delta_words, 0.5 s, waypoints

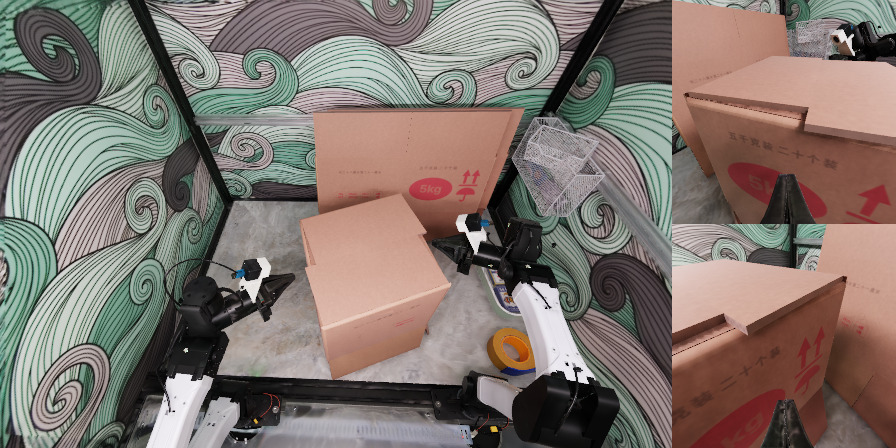R 243 600 429, -86 19 47, 48 3 87, 0. L -119 580 320, 82 9 56, 56 1 -83, 0. Camera 911, -2 77 64, 100 2 0

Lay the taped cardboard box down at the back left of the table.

R left 8 up 21 near 2 tipaway 3 ccw 3 tipleft 2 L down 1 near 1 tipaway 0
